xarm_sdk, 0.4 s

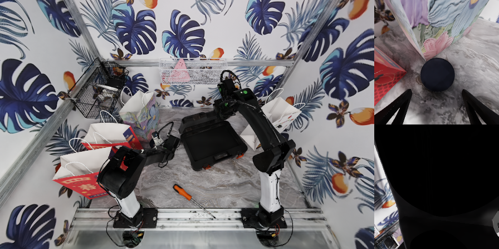R 477 -106 245, 48 17 -86, -80 -31 -51, 36. L 376 241 42, 62 48 -62, 59 -80 -2, 92. Camera -55 58 798, 63 0 -78, 0 -100 0
right.set_servo_cartesian([476.8, -105.5, 245.4, -149.3, -0.6, -69.0])
right.set_gripper_position(330)
left.set_servo_cartesian([376.0, 241.3, 42.4, -178.2, -51.5, 35.1])
left.set_gripper_position(839)

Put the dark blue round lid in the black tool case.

right.set_servo_cartesian([488.1, -102.2, 258.9, -144.9, -0.2, -69.2])
right.set_gripper_position(0)
left.set_servo_cartesian([386.5, 248.5, 12.0, -179.2, -51.2, 34.5])
left.set_gripper_position(846)
